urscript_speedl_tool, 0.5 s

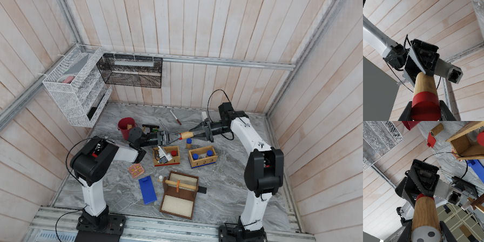R 60 636 456, -95 30 -5, 27 77 -58, 29. L -2 649 450, 99 -15 5, 9 82 56, 29. Camera 880, 1 77 64, 100 -2 0

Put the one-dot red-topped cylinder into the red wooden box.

speedl(in_tool([0.000, -0.003, -0.001, 0.00, 0.00, -0.01]), a=5) # right
rq_move(122) # right
speedl(in_tool([-0.001, 0.001, 0.001, 0.00, 0.00, 0.00]), a=5) # left
rq_move(199) # left
